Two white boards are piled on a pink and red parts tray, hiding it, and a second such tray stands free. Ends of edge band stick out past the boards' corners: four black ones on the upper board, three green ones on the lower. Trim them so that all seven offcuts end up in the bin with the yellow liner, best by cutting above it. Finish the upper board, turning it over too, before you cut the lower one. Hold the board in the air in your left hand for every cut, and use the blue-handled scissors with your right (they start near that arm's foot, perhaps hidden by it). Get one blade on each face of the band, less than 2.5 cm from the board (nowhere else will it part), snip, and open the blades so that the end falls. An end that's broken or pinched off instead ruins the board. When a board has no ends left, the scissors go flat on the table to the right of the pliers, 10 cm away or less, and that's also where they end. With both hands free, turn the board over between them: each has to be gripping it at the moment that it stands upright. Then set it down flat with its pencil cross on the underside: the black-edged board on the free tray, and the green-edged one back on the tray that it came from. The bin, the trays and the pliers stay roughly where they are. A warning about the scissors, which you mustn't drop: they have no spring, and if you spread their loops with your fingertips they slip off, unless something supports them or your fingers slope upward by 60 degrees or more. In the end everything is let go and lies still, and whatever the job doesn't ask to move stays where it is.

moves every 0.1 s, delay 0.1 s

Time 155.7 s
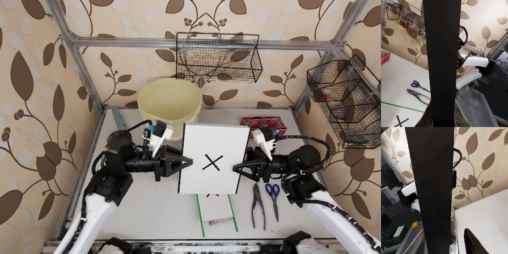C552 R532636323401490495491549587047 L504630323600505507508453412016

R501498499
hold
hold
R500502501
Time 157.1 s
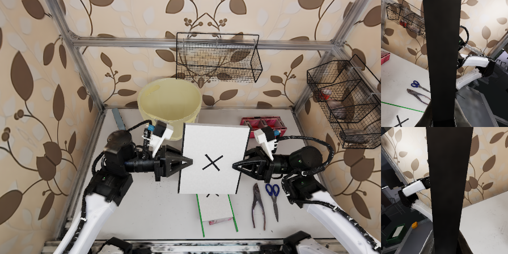C552 R533635323401489495491547588019 L504630323600505507508453412016

R501503500499500499485
R501503500499500499485
R501503500507500499485 L500500500507501500490
R501503500515501500490 L500500500515502500490
R501503500522502500490 L500500500522502501490
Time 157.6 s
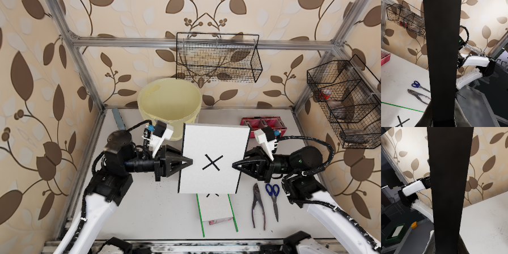C552 R533635323401489495491545589016 L504630323600505507508455411016

R501503500526503500490 L500500500526503501490
R501503500529503500490 L500500500528503501490
R501503500529503500490 L500501500529503501490
R501503500529503500490 L500501500529503501490
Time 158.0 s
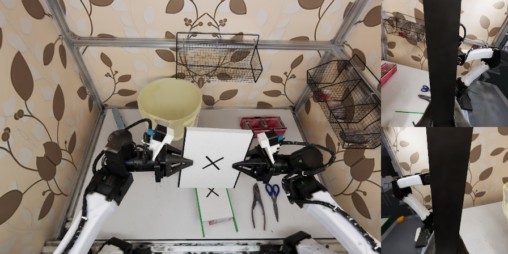C552 R533635323401489495493523597016 L504630323600504505506478403016

R500503500529503500490 L499501500529503501490
R500503500529503500490 L499501501529503501490
R500503500529503500490 L499501501529503501490
R500503500529503500490 L500501500529504501490
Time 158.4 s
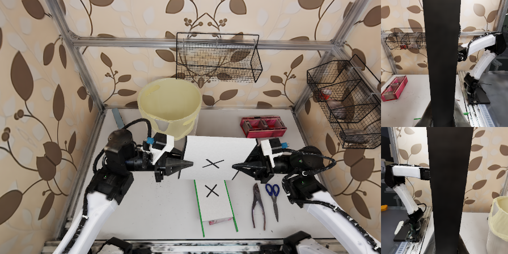C552 R533635323401489495496495600016 L504629323600504503503506400016

R500503499529502500490 L500501500528503501490
R500503499529502500490 L500500500528503501490
R499503499529502500490 L499500501528503501490
R499502499521501500490 L499499501520502501490
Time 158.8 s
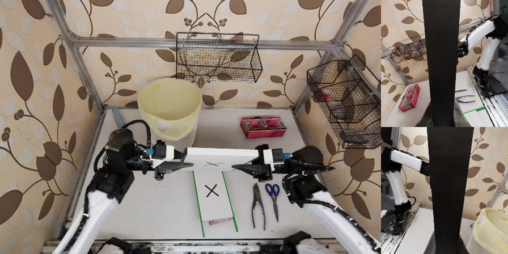C552 R533635324401490496500464593016 L505630322600504501499536407016

R499502499513501500490 L499499501512502501490
R500502499506500500490 L499498501506501501490
R500502499503500500490 L499498501
R500502499 L499498500
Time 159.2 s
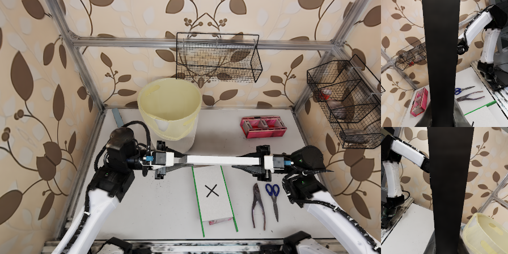C552 R533635324401490496501455589016 L505630322600504500498546411016

R499502499 L499498500
R499503499
R499503499
R500503499
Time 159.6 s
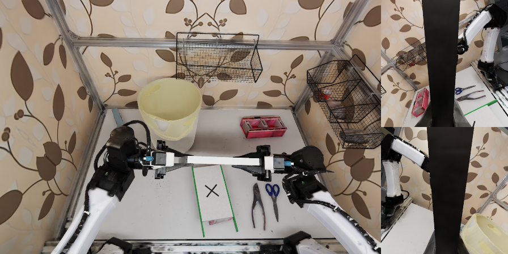C552 R533635324401490496501454589016 L505629322600505499497547412016

R500503499
R500502499
R500502499
R500502500
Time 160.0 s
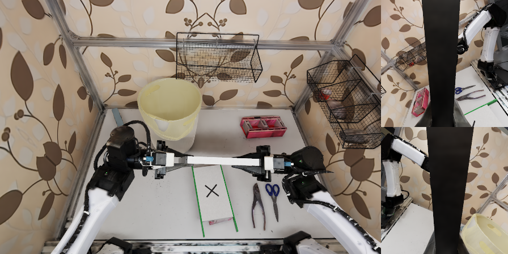C552 R533635324401490496501453588016 L505629322600505499497547412016

R500502499 L499499500499500500520
R500502499 L500499500499500500520
L500500500499500500533
R501492500504500501490 L501508501496499501518
R513490500506501502490 L490509502495496501509
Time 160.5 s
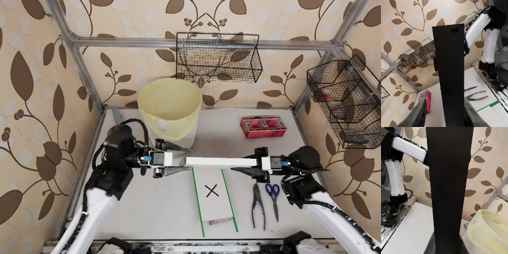C552 R533639323400492495499459591016 L504626322600504499497550414046

R526490502507502503490 L479510502495493501500
R524492516510507504490 L474513505493488501500
R516493526513511504490 L477518506490486501500
R506490527513511504490 L486521507488489501500
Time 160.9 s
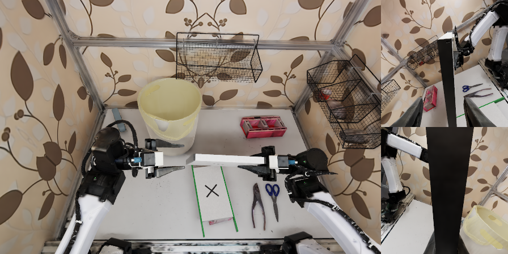C552 R539640327400492499502457590016 L497625323600503509506552415051

R505492535514515504490 L494529518482491501500
R508491543517519505490 L500537527476493500500
R509488543517520505490 L502538529476494500500
R511488546518522505490 L504540530475495499500
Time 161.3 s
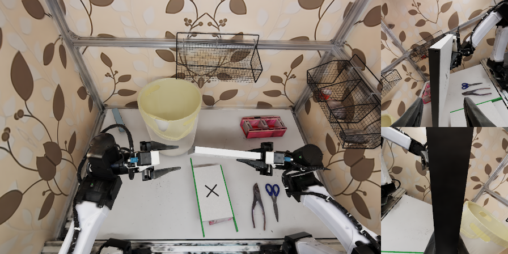C552 R540643335401492506509452587016 L495629325599503515512542410051

R513486547520523504490 L505541530475495498500
R512484542520521503490 L504536524479496498500
R515485544520522502490 L505536522479496498500
R517484545522523501490 L506536522478497497500
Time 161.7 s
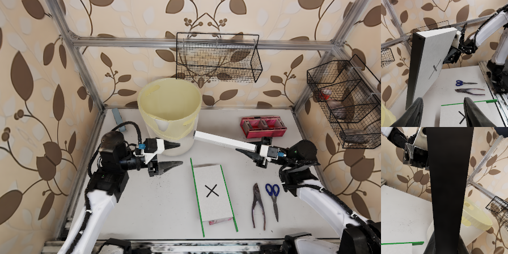C552 R542648347403491521523447582016 L496639334598505518517521404051

R516482540521521501490 L506535519480497498500
R519484542522522500490 L506539518478497498500
R521483542523522499490 L507539516477498498500
R519480537523520498490 L507537513480498498500
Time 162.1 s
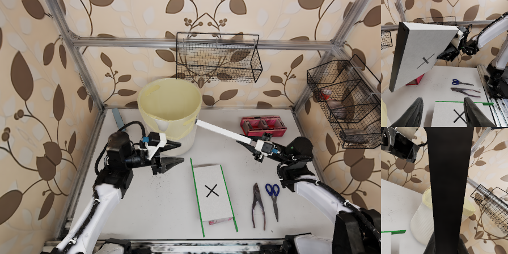C552 R546652359407492536534440573016 L496647340598506520520502402051

R521481538523521497490 L508540512478498498500
R523481539524521496490 L508541510478498497500
R522480535523518496490 L508537508480498498500
R525482536522520495490 L508539507479498498500
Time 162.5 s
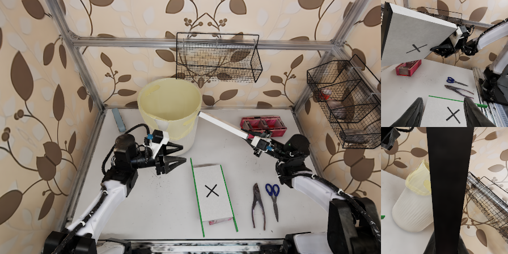C552 R550658369414494550541433562016 L498657344598507520521482404051

R526481536524520494490 L508539505478498498500
R523477531524518494490 L507537504480498498500
R526478532524518493490 L507540502479498498500
R528479532524519491490 L507540501479498498500
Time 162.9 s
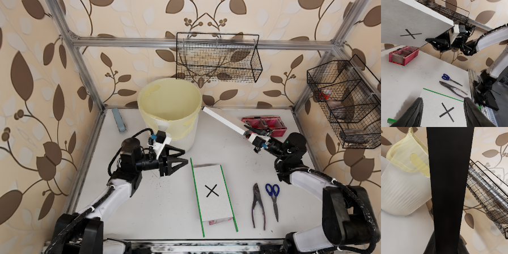C552 R556665379422497563545427552016 L499666346598507520521464409051

R526474528524517492490 L506536499481498498500
R528476530524517491490 L506538498479498498500
R530477530524518490490 L506538496479498497500
R526474527524515490490 L506535495481498498500
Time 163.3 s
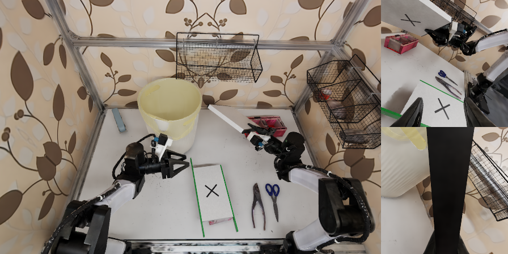C552 R563672387432502574544421542016 L501675347598508520521447418051

R529476527523516489490 L505536493480498498500
R530476527524517488490 L505535492479498498500
R527472525524515489490 L504533492481498498500
R530474525523515488490 L504535489479498498500
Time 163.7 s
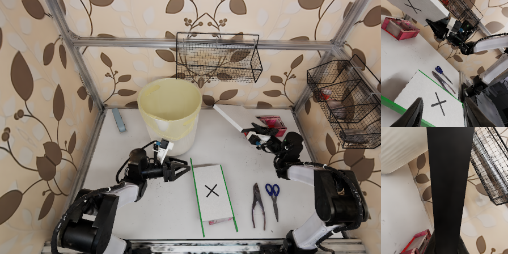C552 R571679393444507582539415534016 L502684346598509519520431430051

R533474525523515486490 L504534487479498498500
R529469523523514487490 L504531488482498499500
R531472523523514486490 L503531486480498499500
R532475523522515485490 L502530485479497498500
